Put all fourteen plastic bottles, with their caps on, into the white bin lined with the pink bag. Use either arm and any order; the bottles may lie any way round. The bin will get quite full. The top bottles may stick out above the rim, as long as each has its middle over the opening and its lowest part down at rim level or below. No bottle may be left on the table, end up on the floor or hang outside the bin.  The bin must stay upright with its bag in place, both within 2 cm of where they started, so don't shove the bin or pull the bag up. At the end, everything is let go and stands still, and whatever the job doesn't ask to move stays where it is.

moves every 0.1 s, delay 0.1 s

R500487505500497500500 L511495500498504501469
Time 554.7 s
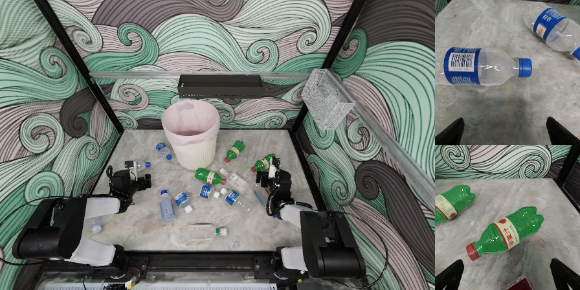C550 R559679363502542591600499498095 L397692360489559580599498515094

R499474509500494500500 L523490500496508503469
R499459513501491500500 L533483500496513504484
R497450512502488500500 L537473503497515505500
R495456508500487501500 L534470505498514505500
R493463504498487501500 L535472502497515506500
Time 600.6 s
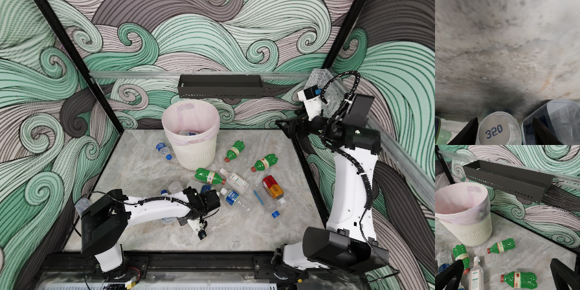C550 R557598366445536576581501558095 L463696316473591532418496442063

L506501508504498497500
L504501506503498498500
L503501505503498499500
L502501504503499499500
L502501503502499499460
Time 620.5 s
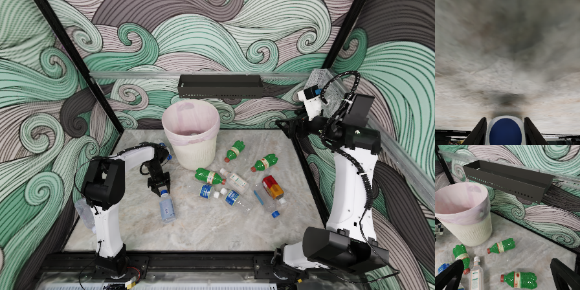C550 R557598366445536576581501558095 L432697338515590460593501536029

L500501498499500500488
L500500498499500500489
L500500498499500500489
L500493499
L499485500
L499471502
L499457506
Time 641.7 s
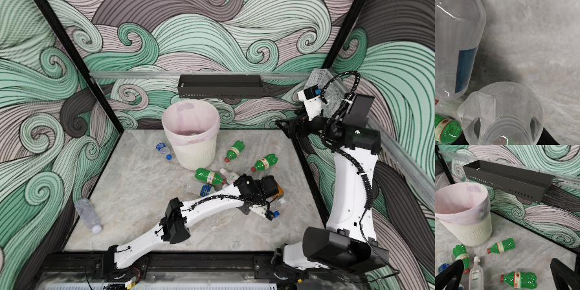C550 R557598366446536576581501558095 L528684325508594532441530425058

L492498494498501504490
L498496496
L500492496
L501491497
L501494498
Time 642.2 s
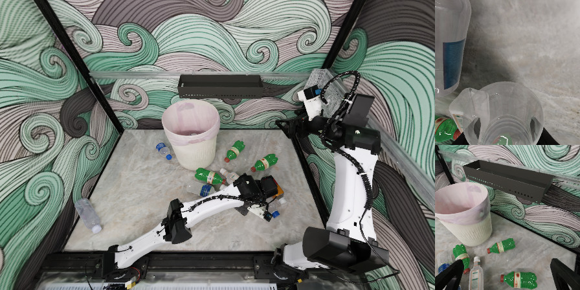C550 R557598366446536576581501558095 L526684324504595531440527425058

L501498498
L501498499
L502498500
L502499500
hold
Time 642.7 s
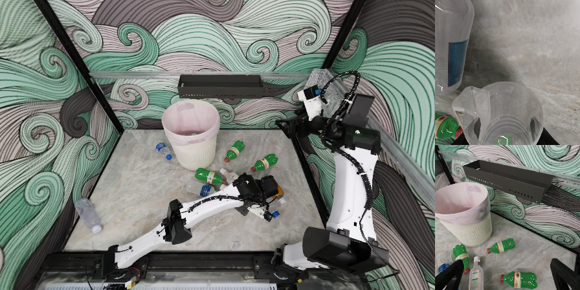C550 R557598366446536576581501558095 L526683323505595531440527425058

L500503500
L500504500
L500503500
hold
hold
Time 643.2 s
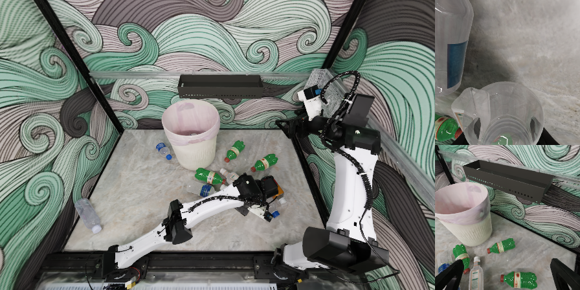C550 R557598366446536576581501558095 L526684323504595530440527425058

L500498500
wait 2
L493484505502497496507
L486469510504494493500
L481445518506490486500
L490414528512487475500
L496425528511488477500
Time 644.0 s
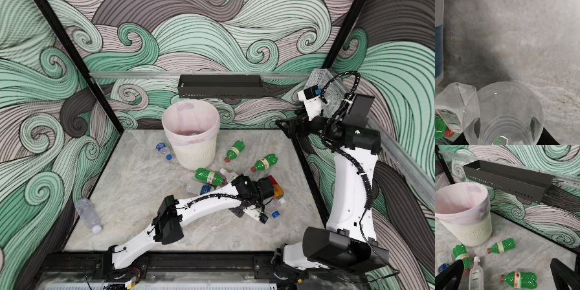C550 R557598366446536576581501558095 L520678323505595531443528423059

L490430529511488480500
L486439528510487483500
L478436529510485483500
L474423531511484480500
L480435525510487483500
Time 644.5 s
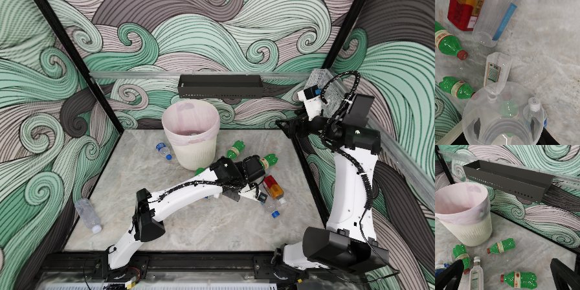C550 R557598366446536576581501558095 L515656332519589541461545419059

L479433524511487482500
L479433525511487481500
L474425528513485478500
L479434523512488481500
L476427524513486479500
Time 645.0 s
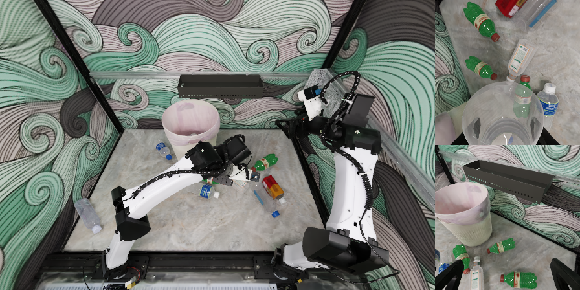C550 R557598366446536576581501558095 L507637340527582551480556420059

L475425524513486478500
L471419527514484475500
L475431521513487479500
L471425522514486478500
L469421523516486476500
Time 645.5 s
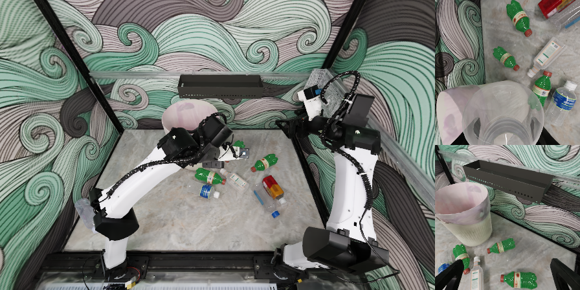C550 R557598366446536576581501558095 L498620347532572561501565424059

L476435519513489479500
L471436524513487478500
L470433528514486476500
L471435535515486475500
L471437538515486474500
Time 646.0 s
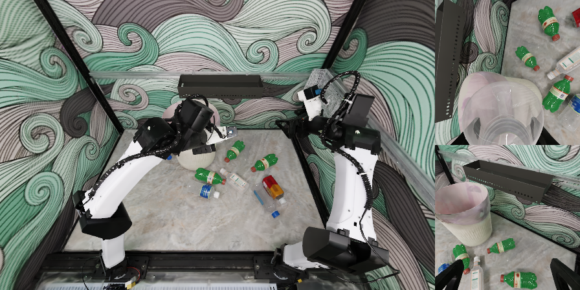C550 R557598366446536576581501558095 L489607357534561572522569431059

L480445527513490478500
L483451527512491478500
L484455531511491478500
L488462527510493480500
L486470533508492481500
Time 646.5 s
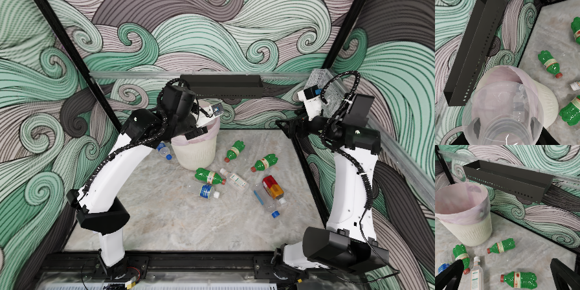C550 R557598366446536576581501558095 L481599368533550580541569440059

L489481538506491481500
L493485533505493483500
L493494536503491484500
L492499536501490484500
L491502537501490483500
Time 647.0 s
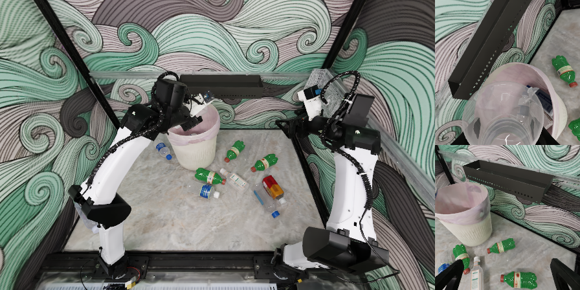C550 R557598366446536576581501558095 L476601379529549582555562444059

L487506538499488483500
L486508537499488483500
L487513537497488483500
L488517536497488483500
L488518534497487483500
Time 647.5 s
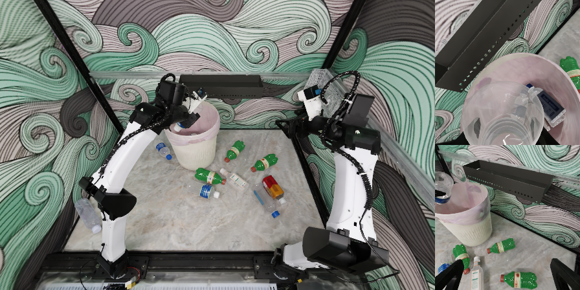C550 R557598366446536576581501558095 L470613391523555580570549447059

L488517533497487483500
L489520531496487484500
L489526531495487485500
L489525530496487485500
L488522527496487485500
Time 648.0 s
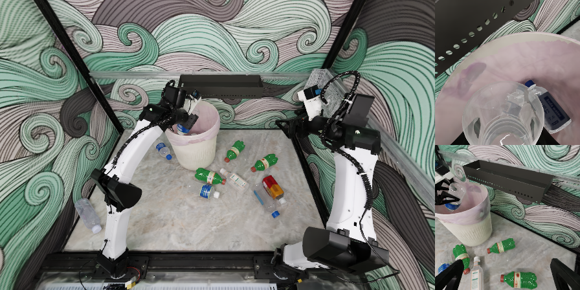C550 R557598366446536576581501558095 L465628401518563575582533453059

L488522526497487485500
L489523525497487486500
L489525525496487486500
L490530525496487487500
L490526522497489488514
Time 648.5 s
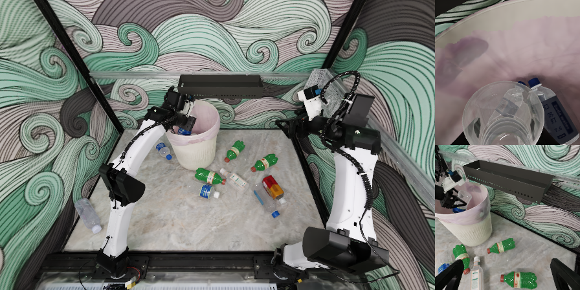C550 R557598366446536576581501558095 L460642407514570570591518463059

L491517519499490489500
L495502515502493491509
L498496512504495493500
L502483507506497495500
L503467503509497495500
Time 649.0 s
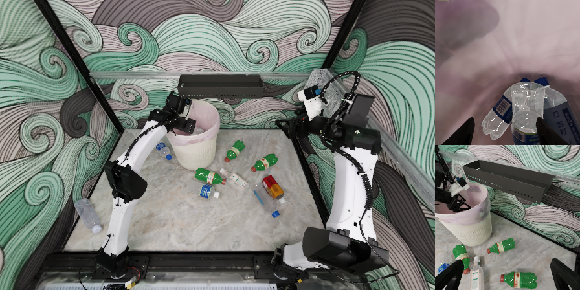C550 R557598366446536576581501558095 L458647409513573567595511470071

L505448496513496494500
L506430490516495494500
L506419485518495493500
L502424487518495493500
L496420487518494492500
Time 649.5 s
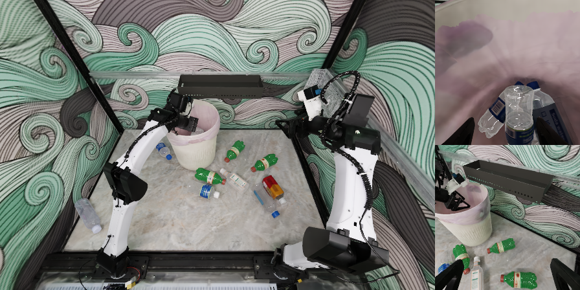C550 R557598366446536576581501558095 L463638406515568572595509471071

L487426489517492491500
L481432490515491490500
L484445493513493492500
L487456496511494493500
L490468500509495495500
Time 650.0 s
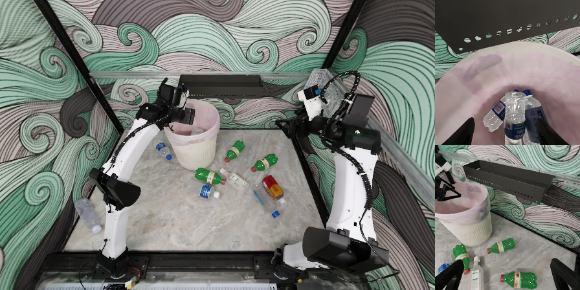C550 R557598366446536576581501558095 L460622401516560579597506476071

L492476502508496496500
L492477502507496497500
L492476502508496497500
L494473501508497497500
L495476501507498497500
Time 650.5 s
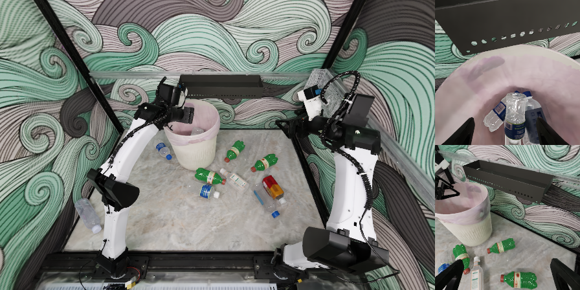C550 R557598366446536576581501558095 L459620402515558580598505479071

L497483501505499498500
L498492502
L499498502
hold
hold
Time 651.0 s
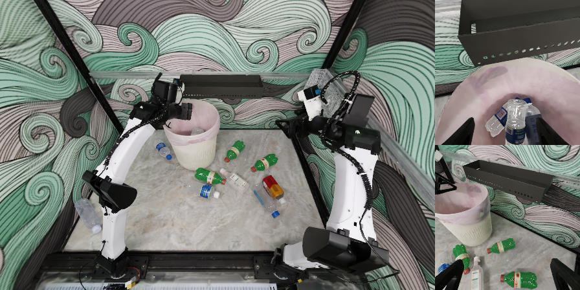C550 R557598366446536576581501558095 L459616402515554583598504480071

hold
L501503500
L501505500
L501506501
L501506500
L501506500
L501506500
L501506500
L501505500
L501505501
L500505500
L500505500
L488499498498498498500
L476493496498495496500
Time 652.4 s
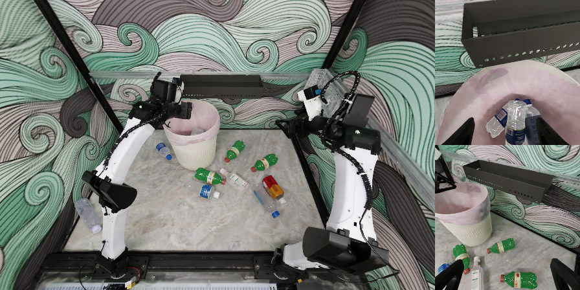C550 R557598366446536576581501558095 L458615402515553584598504480071

L464489493497493494500
L457483489497492492500
L464477486499493492500
L464477485499493491500
L464483485497493490500
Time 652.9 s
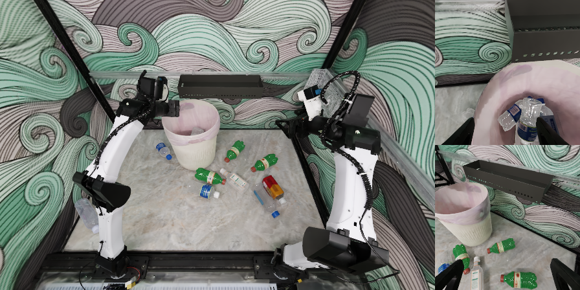C550 R557598366446536576581501558095 L442613402507556583600497493071

L465489487496493490500
L461495489495492490515
L461497489495492490515
L465496488495493490508
L467500488494493490500
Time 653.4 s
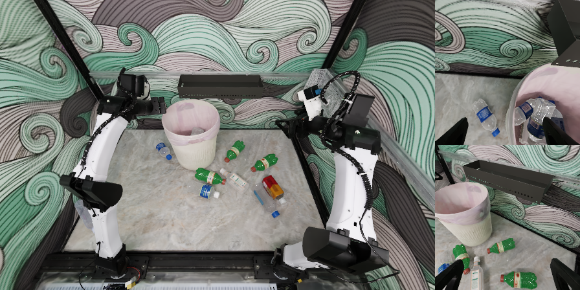C550 R557598366446536576581501558095 L425615401502561579599487507086

L469503489494493489500
L474510492493492489500
L478517495492492489500
L486529498489492490500
L490541502487492490500
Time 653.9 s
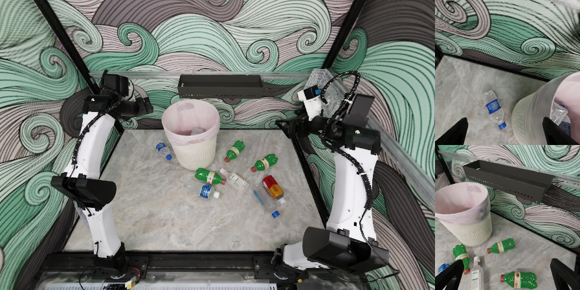C550 R557598366446536576581501558095 L412618400499567574595478522086

L494547505486493491500
L496554507485493491500
L498557506484493491500
L499557505484492491500
L501558505484492491500
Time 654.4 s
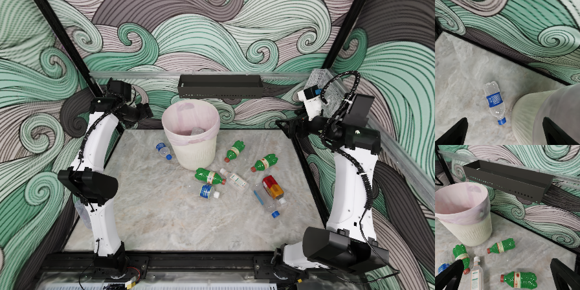C550 R557598366446536576581501558095 L409634403499578563590473535086

L502558504485491491500
L503556503485491492500
L505555502486491492500
L506553502487491492500
L507547500488492493500
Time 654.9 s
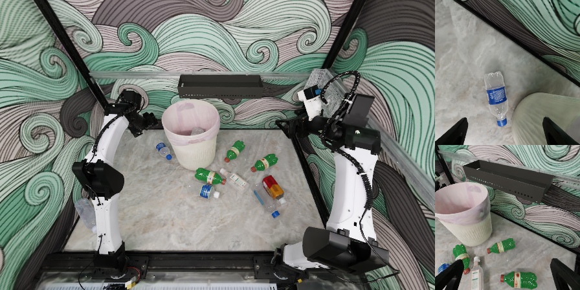C550 R557598366446536576581501558095 L409653406499587550582472550086

L507539499490494494500
L508535498491495495500
L508531498491496495500
L508528497492497496500
L509526497492498496500
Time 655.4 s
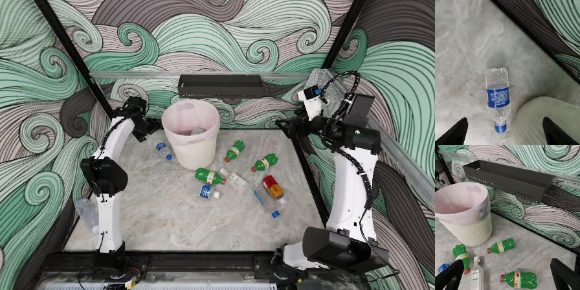C550 R557598366446536576581501558095 L409664407499590543577473558086

L509520496494498497500
L509516496495499497500
L509515497495499497500
L510518497494499497500
L510519497494500497500
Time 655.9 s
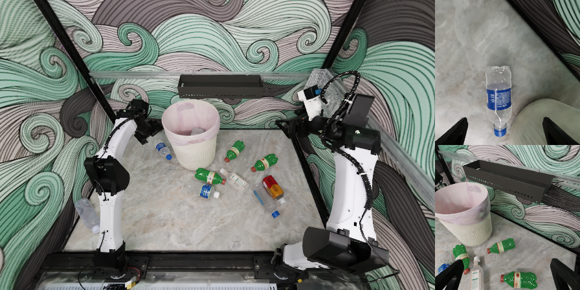C550 R557598366446536576581501558095 L410668407500591541574473561086

L509515496495500498500
L509510495496501498500
L508507495496501498500
L507507495496501498500
L507507495496501498500
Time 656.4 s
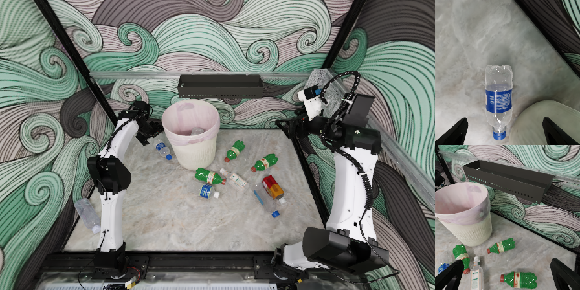C550 R557598366446536576581501558095 L410670407500592539573473562086

L507507495497501499500
L506506496497501499500
L505505497
L502505497
L500503499
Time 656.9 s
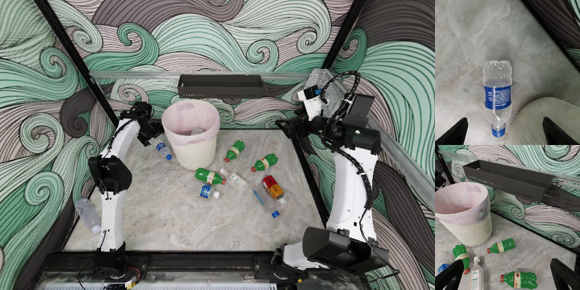C550 R557598366446536576581501558095 L412672406502593536574474563086

hold
L499498501
L499498501
L499498501
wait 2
L498511504
L496523508502500501500
L496537510
L496545511
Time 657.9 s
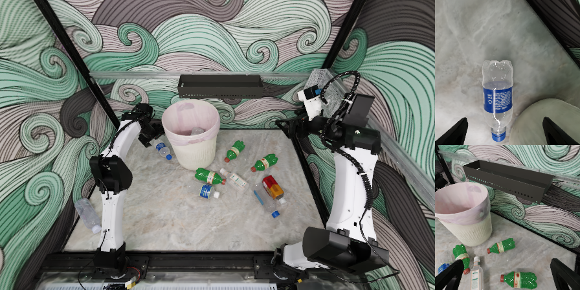C550 R557598366446536576581501558095 L413679406502594534574476563086

L497528513504500501500
L498525516506501501500
L498530514504501501500
L498534510
L498533507
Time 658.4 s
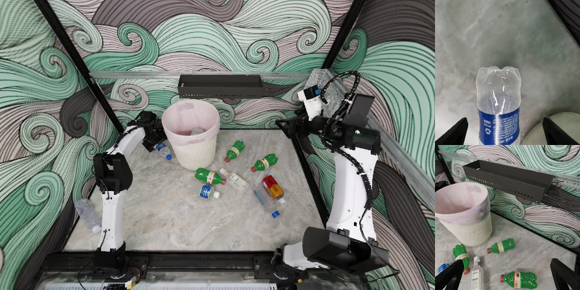C550 R557598366446536576581501558095 L413689410502593537574474562086

L497523504
L497513503
L497507502
L497506501
L497507500
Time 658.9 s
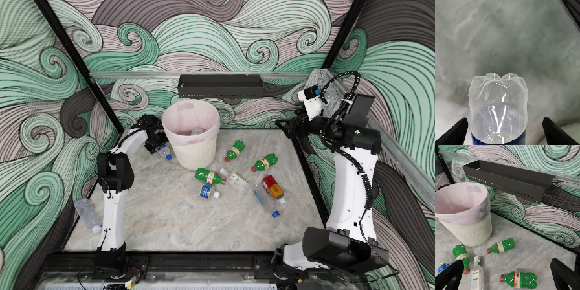C550 R557598366446536576581501558095 L413693411502593538574473562086

L497507499
L497507498499500501460
L497506498499500501460
L497502500500500501476
L498502500500500501491
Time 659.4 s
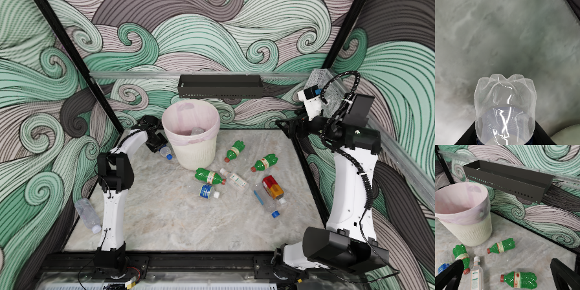C550 R557598366446536576581501558095 L413694411502593538574473561053

L498502499500500501491
L498502499499499500492
L498494498
L498487497
L498472495
L498457494
